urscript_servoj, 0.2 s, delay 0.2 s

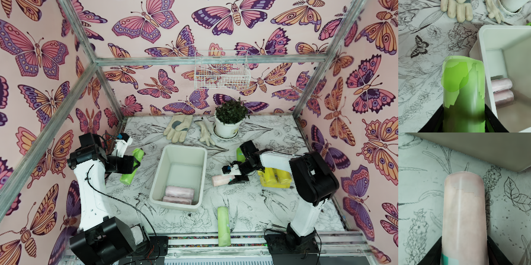R joints 22 108 58 -28 -37 -77, 286 -77 23, -7 63 -77, 97 21 9, 45. L joints 27 74 74 -74 31 35, 263 341 221, 45 -36 -82, -29 -92 26, 42. Camera -118 72 883, 63 0 -77, -1 -100 -1
servoj([0.3914, 1.8806, 1.0188, -0.4855, -0.6391, -1.3463]) # right
rq_move(129) # right
servoj([0.4655, 1.2829, 1.2840, -1.2837, 0.5434, 0.6091]) # left
rq_move(138) # left

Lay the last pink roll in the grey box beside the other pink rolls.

servoj([0.3984, 1.8772, 1.0230, -0.4848, -0.6338, -1.3378]) # right
rq_move(73) # right
rq_move(198) # left
